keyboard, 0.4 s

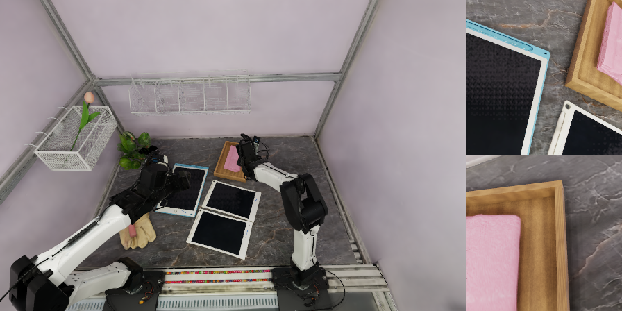R 72 758 616, 6 62 78, 95 20 -24, 49. L -223 664 437, 20 60 78, 94 -35 3, 90. Camera 880, -1 77 64, 100 1 0

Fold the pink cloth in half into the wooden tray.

R> d7 r10 s13 z5
